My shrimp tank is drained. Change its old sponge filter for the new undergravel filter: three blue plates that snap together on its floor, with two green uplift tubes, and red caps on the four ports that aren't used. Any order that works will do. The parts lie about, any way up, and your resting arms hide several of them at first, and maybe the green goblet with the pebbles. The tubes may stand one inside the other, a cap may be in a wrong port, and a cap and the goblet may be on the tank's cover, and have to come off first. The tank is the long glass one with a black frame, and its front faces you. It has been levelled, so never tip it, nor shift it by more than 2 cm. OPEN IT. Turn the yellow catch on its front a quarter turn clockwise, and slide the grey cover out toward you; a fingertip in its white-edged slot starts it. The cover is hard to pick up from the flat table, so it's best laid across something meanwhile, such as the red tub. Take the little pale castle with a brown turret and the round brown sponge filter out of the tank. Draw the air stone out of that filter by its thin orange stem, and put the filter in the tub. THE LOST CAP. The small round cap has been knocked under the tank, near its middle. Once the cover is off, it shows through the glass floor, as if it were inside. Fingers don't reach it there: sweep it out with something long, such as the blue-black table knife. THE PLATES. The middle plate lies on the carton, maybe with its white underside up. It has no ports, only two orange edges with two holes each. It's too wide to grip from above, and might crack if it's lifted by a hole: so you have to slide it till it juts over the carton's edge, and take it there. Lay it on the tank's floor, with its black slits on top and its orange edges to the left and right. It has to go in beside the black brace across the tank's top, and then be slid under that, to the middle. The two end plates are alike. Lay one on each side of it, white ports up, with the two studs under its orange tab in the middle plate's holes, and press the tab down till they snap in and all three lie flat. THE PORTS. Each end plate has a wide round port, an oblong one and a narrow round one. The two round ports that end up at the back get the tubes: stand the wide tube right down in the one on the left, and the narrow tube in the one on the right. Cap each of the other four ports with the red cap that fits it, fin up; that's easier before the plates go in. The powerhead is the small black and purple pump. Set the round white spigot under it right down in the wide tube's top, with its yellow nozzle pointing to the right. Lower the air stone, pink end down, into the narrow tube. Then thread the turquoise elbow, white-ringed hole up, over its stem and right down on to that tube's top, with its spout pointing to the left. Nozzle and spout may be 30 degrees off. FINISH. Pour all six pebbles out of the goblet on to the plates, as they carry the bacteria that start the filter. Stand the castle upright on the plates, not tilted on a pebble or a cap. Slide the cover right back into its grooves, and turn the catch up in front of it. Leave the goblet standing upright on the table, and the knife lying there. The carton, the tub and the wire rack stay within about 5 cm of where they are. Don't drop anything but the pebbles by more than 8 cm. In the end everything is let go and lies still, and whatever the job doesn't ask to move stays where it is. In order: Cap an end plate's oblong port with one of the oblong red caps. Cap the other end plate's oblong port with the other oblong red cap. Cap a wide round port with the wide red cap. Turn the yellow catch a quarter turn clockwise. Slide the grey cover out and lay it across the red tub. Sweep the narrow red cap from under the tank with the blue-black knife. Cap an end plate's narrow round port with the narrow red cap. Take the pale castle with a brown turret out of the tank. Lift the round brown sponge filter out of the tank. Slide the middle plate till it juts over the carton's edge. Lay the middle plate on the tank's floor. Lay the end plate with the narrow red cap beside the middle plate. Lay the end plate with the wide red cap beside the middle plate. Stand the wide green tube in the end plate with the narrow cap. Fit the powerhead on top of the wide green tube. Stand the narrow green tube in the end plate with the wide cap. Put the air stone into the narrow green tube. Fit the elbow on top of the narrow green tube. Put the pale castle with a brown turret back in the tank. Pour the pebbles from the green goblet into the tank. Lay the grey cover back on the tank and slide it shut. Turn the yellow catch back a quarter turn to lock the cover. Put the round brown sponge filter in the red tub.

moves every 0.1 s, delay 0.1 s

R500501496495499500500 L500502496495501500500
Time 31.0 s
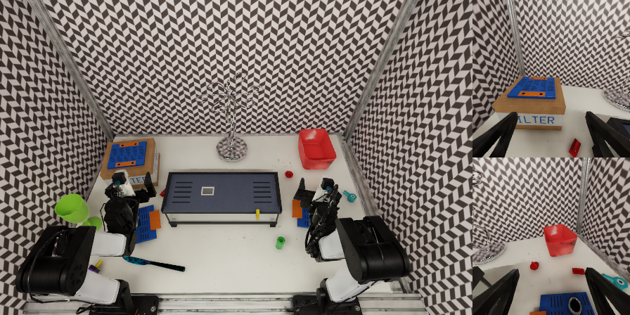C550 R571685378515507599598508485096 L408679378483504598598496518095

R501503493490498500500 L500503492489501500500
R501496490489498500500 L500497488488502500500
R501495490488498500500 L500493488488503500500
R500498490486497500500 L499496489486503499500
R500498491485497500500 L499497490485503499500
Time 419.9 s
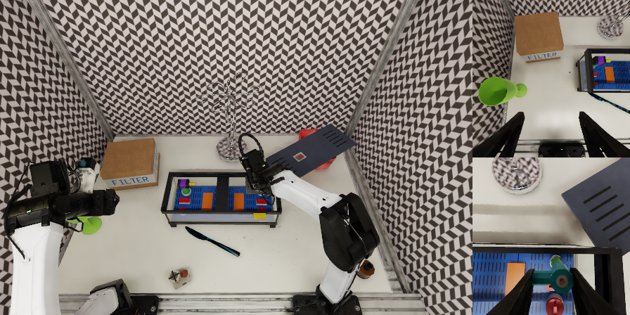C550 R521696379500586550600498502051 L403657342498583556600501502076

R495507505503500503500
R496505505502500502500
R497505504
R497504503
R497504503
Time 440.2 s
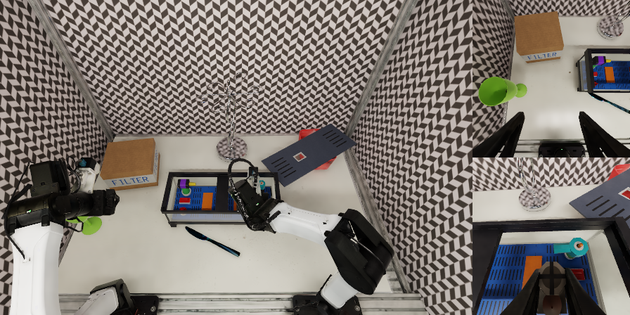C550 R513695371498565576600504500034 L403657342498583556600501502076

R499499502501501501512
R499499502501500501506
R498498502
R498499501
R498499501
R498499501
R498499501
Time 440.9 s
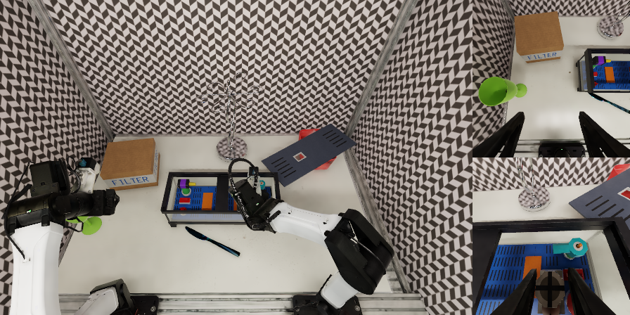C550 R513695372498565576600504499046 L403657342498583556600501502076

hold
hold
hold
hold
R502488497499500498500 L489505502503490507520
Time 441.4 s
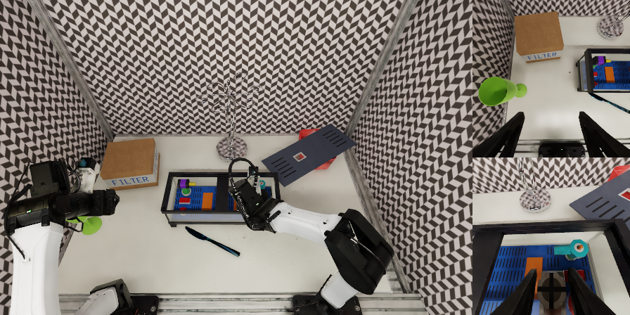C550 R512694372497564577600505499046 L403657342498583556600501502076

R504475495498500497500 L478510503506480513520
R506456495498500498500 L469519502512469518511
R506436497499500500500 L461521502518461522500
R523440489498499500500 L458521502525457522500
R541455478494497499500 L456517504531455521500
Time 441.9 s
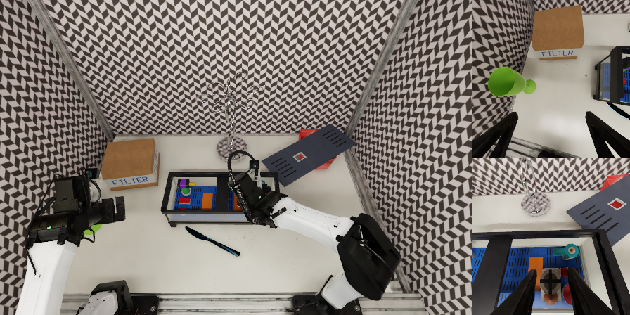C550 R513683371498565576600504499046 L398668341473577558596516523095

R562474466489496496500 L455513504537454518500
R571482460486495495500 L457509503541455516500
R571488456485493494500 L461506502544458513500
R568489455484491494500 L464504501546461511500
R565490454484489495500 L468500502543468508500
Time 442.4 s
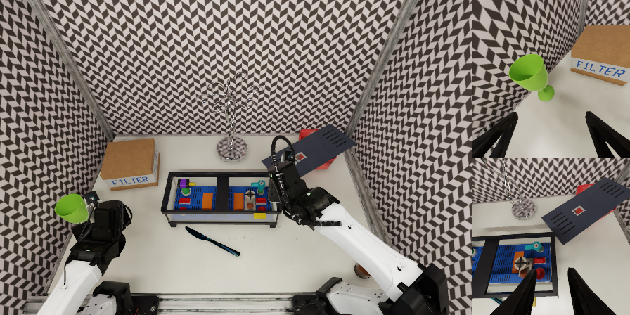C550 R539668363499569572600505496046 L387683339432547556571520568095

R562490454484488496500 L472499504538474507500
R559485456485487497500 L471496507528481505500
R555478459488487498500 L468495508519486504500
R544477466491488499500 L475488506514491502500
R533480472494490500500 L487486505511497502500
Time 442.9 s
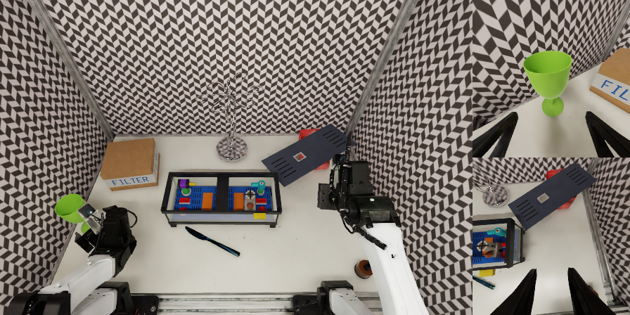C550 R572661350505579561600500492046 L376691340416529545549506587095

R511488481496489501500 L497488504508500502500
R496494489497489502500 L499494502504501501500
R488497494498489502500 L500498500
R489495496499492502500
R491493497501494501500 L499500498
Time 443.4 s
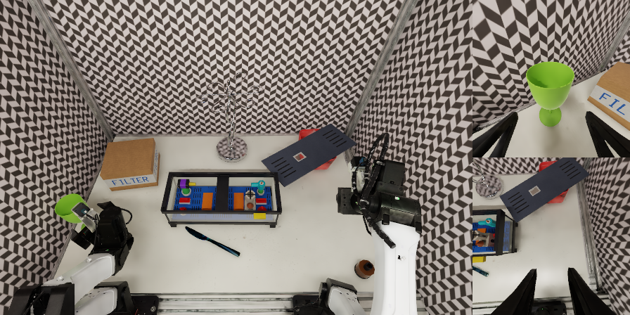C550 R579659345502582557600500497046 L375688342415524547548499588095

R492492498501496501500
R494493498501497501500
R496495498
R497498499
R498499499
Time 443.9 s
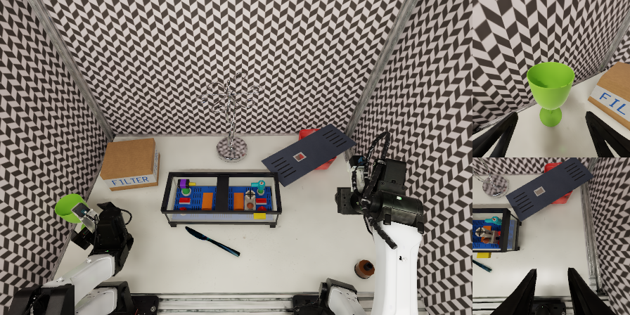C550 R578657345499582557600501501046 L375688342415524547548499588095

hold
hold
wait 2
L492501506501500501500
L484500512502501501500
L480502515
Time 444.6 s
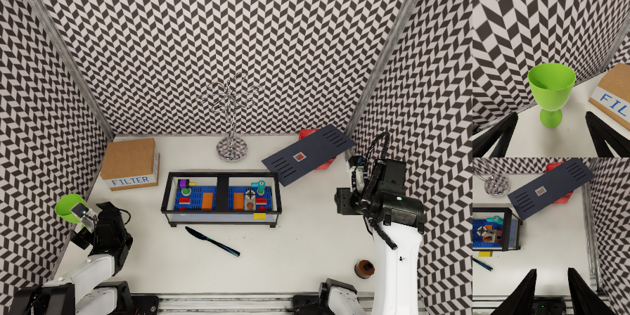C550 R577657344499582557600501501046 L373688342414523546547499588095

L482501517502503501500
L485495518504504501500
L486492519505503502500
L487491520505503502500
L489491519505503502500
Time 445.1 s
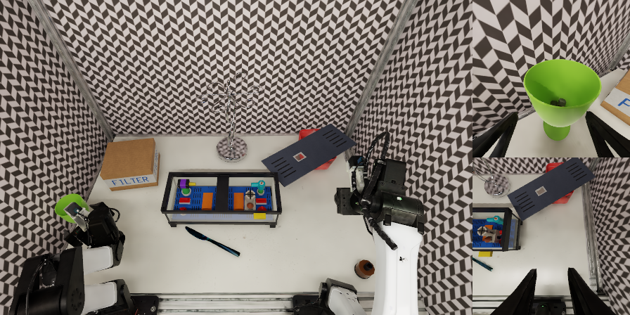C550 R577657344499582557600501501046 L365693344414526544546502589095

L490490517505503501500
L494490514505502501500
L494492513504502501500
L494495511503501501500
L492496510
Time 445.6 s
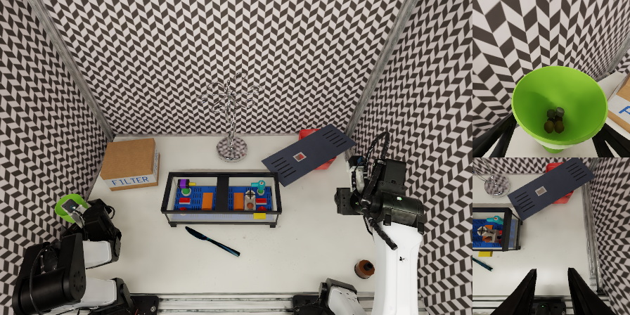C550 R577657344499582557600501501046 L362693347415525546548501588095

L491496511
L494494511503501501500
L496494510
L498493508503501501495
L498493507502501501495
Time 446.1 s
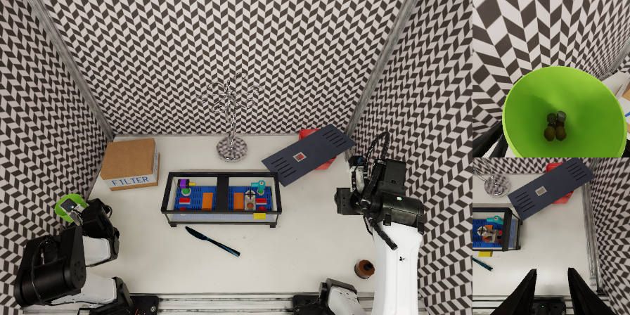C550 R577657344499582557600501501046 L360694348415525546548501588095

L498494507502500501490
L498494507502500501490
L499495505502500501490
L500497502501500501490
L500498501501500500490
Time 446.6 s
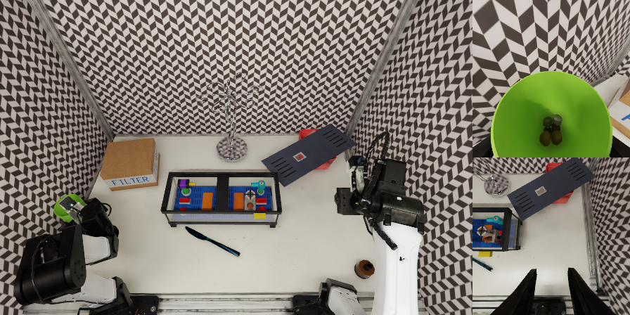C550 R577657344499582557600501501046 L360692349415524547548500588080

L500499501501500500490
L500499501501500500495
L500499501501500500495
L500499501500500500495
L500499501500500500505
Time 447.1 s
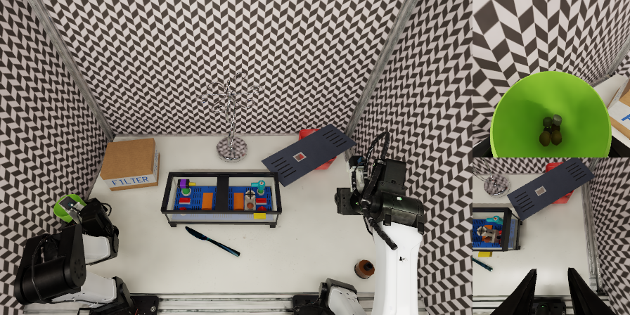C550 R577657344499582557600501501046 L359692349415523547548499588079

hold
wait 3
L501494498497500499500
L502487497495500499500
L510477499492505499500
L519473500488510500500
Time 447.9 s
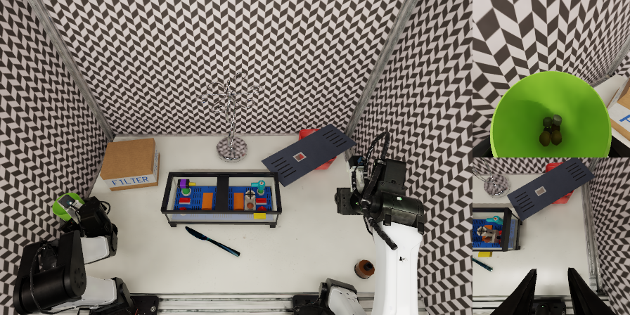C550 R577657344499582557600501501046 L359688349415524547548500588079

L534480503481518501500
L545489506475524502500
L551495507472527503500
L552496506471529504500
L552494506473529506500
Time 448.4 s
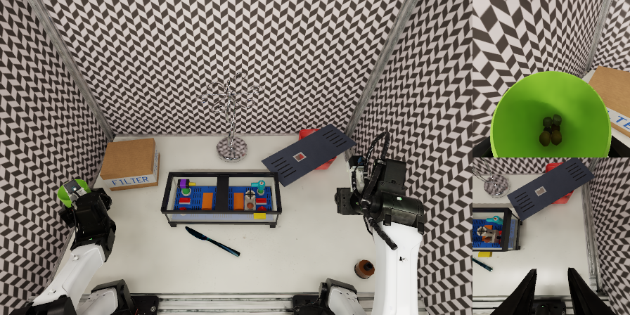C550 R577657344499582557600501501046 L373674353427527562567513573079

L552492506475530507500
L553494506476530508500
L552494505478530509500
L553496504480531510500
L552497504481531511500
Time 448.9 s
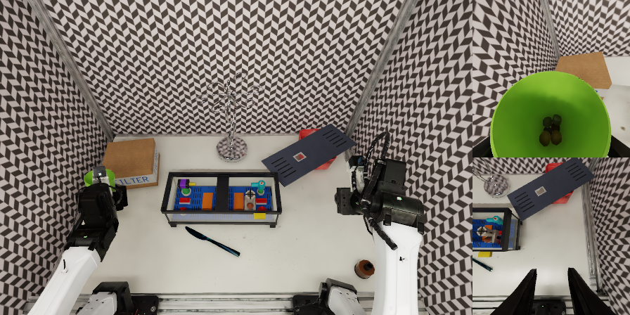C550 R577657344499582557600501501046 L393666358451539578586533538079

L552499504483531511500
L552501505484532511500
L553506506485532511500
L553508506486532511500
L555510506488533511500
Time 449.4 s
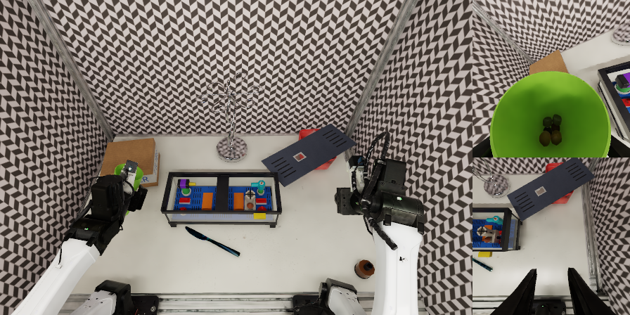C550 R577657344499582557600501501046 L413665362478550584588547495079

L554510506489533510500
L554511506491534510500
L555511506492535510500
L556511505494535509500
L557510505495535508500
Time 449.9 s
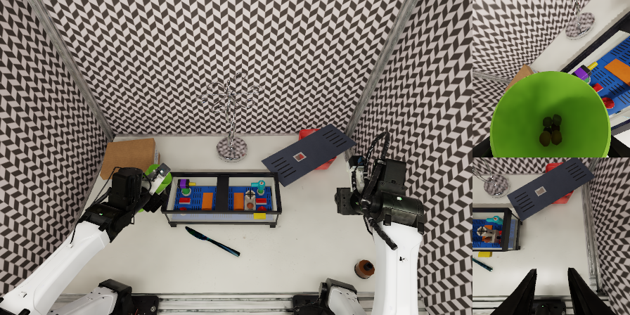C550 R577657344499582557600501501046 L433670366504561579571554455079

L549508504496530506500
L541505505498526505500
L527500503500517502500
L517496501501511500500
L510493500502506499500
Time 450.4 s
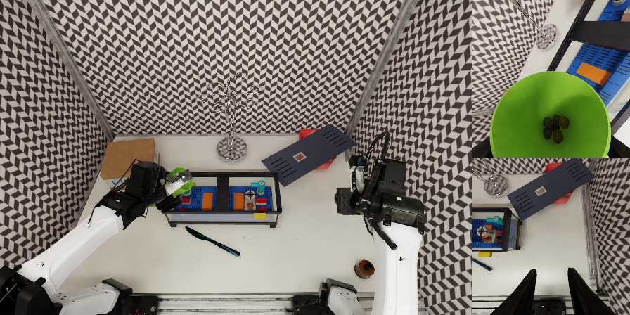C550 R577657344499582557600501501046 L447676368521568570550554432079

L508492501502504498500
L507493501502504498500
L507494500502503498500
L506495500502503499500
L504496501
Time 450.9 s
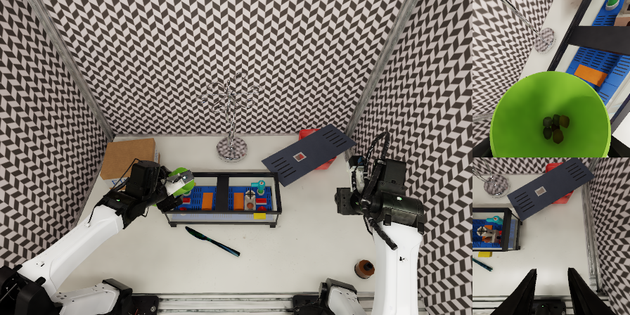C550 R577657344499582557600501501046 L449675368524567570547555431079

L502496501
L500497501
L500498501
hold
L498501500500499505500
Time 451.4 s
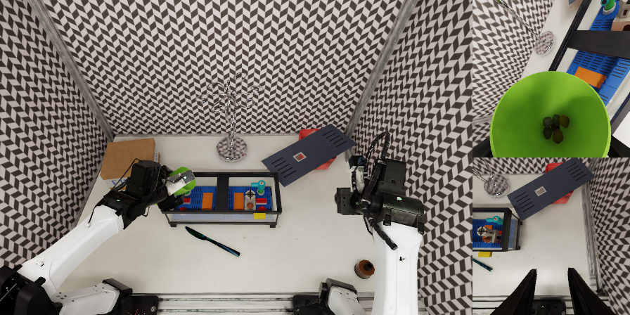C550 R577657344499582557600501501046 L450674368526566570546555431079

L496503500500498510500
L496505500499497516500
L493512499498497521500
L491517498497496525500
L488518497496495526500
